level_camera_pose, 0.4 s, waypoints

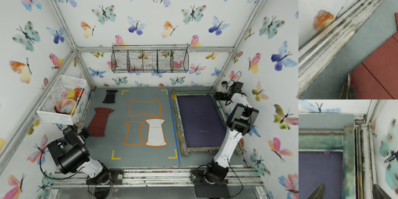R 576 783 676, -2 74 67, 100 1 2, 67. L -457 839 383, -24 72 65, 74 -29 60, 3. Camera 870, 0 78 63, 100 0 0
R644696419498574567600501502067 L386710346476572565574471560003

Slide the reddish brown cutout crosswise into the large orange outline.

R644696419498574567600500503067 L398710349489572569583468546000
